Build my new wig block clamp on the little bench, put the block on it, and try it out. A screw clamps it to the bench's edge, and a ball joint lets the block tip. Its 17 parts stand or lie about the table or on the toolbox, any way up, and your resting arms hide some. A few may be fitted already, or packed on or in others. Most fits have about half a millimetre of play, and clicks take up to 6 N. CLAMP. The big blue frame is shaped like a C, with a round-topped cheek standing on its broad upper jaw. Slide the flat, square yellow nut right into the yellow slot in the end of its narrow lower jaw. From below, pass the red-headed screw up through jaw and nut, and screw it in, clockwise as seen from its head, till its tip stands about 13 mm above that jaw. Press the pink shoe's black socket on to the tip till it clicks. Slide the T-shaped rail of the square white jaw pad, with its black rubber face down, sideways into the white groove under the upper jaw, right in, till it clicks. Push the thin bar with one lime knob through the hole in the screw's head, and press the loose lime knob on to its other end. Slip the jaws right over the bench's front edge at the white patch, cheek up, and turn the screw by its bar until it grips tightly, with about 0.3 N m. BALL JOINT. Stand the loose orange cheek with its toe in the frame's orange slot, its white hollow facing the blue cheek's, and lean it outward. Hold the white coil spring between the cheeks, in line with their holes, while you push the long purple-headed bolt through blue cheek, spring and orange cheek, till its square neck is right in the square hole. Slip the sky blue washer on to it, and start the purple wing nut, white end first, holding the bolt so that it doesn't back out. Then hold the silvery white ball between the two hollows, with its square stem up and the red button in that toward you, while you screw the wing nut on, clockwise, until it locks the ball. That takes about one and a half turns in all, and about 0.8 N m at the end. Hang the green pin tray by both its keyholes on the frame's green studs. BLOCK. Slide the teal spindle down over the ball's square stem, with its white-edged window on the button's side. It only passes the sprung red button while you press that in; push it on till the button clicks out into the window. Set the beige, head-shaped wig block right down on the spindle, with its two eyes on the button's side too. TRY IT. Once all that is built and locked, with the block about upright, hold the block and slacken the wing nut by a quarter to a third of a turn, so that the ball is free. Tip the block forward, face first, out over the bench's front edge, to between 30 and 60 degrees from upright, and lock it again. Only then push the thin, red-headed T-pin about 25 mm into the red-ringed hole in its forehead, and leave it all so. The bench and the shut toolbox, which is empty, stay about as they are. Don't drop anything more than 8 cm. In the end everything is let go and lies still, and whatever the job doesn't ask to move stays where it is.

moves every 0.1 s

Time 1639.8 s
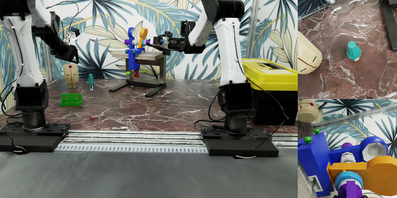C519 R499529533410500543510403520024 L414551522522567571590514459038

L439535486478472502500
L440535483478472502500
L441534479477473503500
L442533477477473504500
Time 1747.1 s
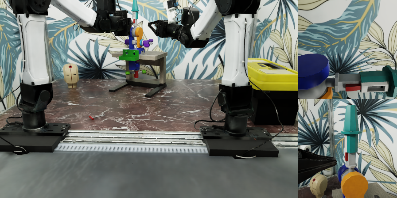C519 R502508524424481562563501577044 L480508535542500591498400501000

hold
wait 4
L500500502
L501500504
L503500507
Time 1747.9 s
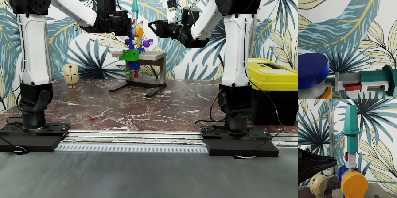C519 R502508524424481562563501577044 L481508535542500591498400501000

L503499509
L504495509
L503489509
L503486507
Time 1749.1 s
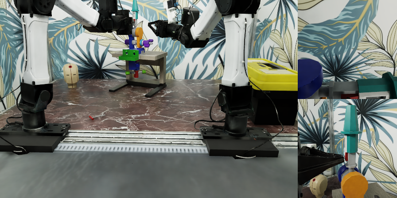C519 R502508524424481562563501577044 L482506539542499591498400500000

L500503500
L501503500
hold
hold
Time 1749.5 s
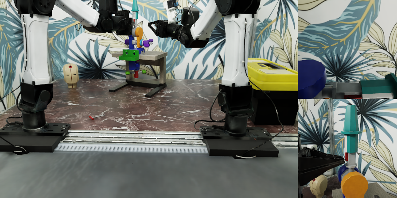C519 R502508524424481562563501577044 L482507539542500591498400501000

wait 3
L501500501
L502500502
L503499503
L503499504
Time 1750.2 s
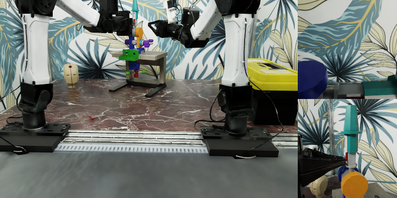C519 R502508524424481562563501577044 L482508539542500591498400501000

L503498504
L503498505
L503498504
L503498504
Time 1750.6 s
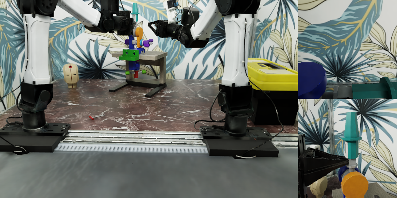C519 R502508524424481562563501577044 L483508540542501591499400501000

L503498504
L502498503
L502498502
L502498502
L502498502
L502498502
L502498502
L501498502
L501498502
L502498502
L502498502
L502498502
L501498502
L500498497
L499497491
L494498482
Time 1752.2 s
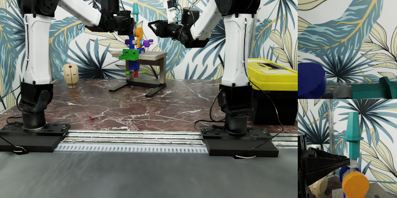C519 R502508524424481562563501577044 L483508541542501591499400502000

L488499473
L487501471501500506540
L488498473503500512540
L490490479506500519540
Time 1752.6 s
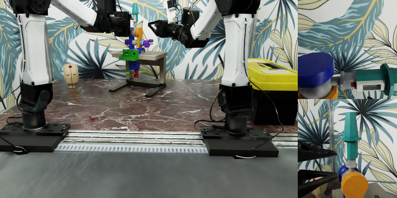C519 R502508524424481562563501577044 L481508535543503590505400501043

L492490482507500523517
L493493484507500527509
L494493485508501528500
L493490486509501529500
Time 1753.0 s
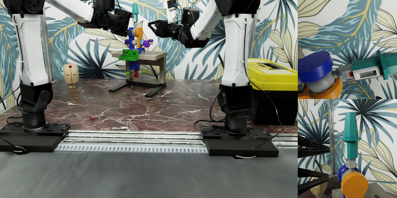C519 R502508524424481562563501577044 L480508532543508590525403497056

L492485486510502528500
L492482485510502528500
L492481484510503528500
L492482483510503528500
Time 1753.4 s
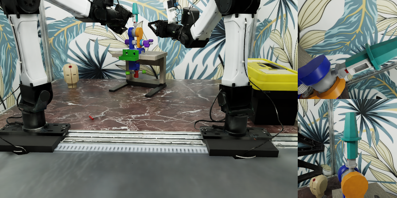C519 R502508524424481562563501577044 L478506529543513589552416488056

L492484483510503528500
L495486491509504528500
L497485499509504529500
L499485505509504529500
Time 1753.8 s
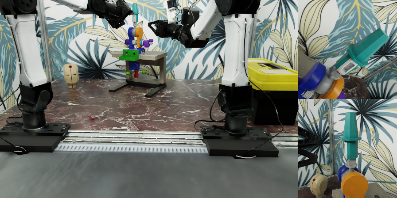C519 R502508524424481562563501577044 L478500528543516589571433478056

L502491508508505529500
L503502510506505530500
L503507510505505531500
L501504510506506531500
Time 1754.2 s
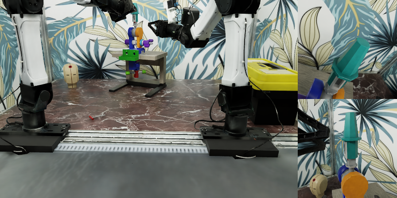C519 R502508524424481562563501577044 L480497532543521588584455469056

L500501509507506529500
L498500505505504522500
L498501505505504521500
L499500506505505521500
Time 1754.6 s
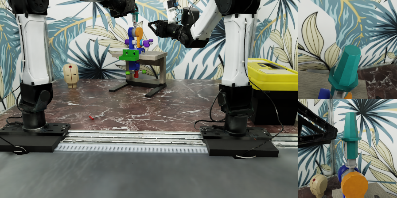C519 R502508524424481562563501577044 L481496534543524587590476463056

L500498507506505522500
L499498507506505522500
L498500504504504516500
L497502501502503511500
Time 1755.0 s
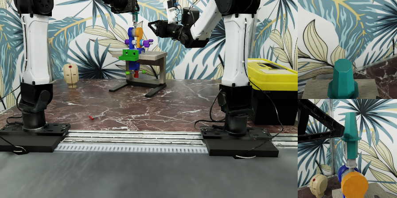C519 R502508524424481562563501577044 L482494537543526587590493458056

L496504500501501506500
L497503499500500504500
L497502500
L497502500
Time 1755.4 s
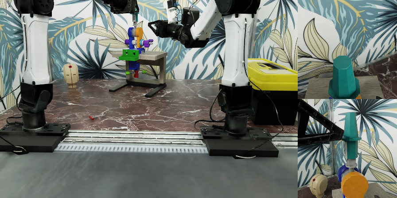C519 R502508524424481562563501577044 L482495537543528586590497456056

L498500500
L498500500
L498499500
L498499500
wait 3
L502499505502500499500
L504499510503500498500
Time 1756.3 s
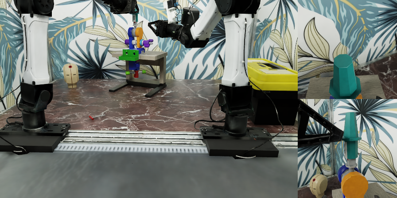C519 R502508524424481562563501577044 L482495537542528586590498456056

L505498512503500498500
L506501513503500498500
L506500512503500498500
L505498511503500498500
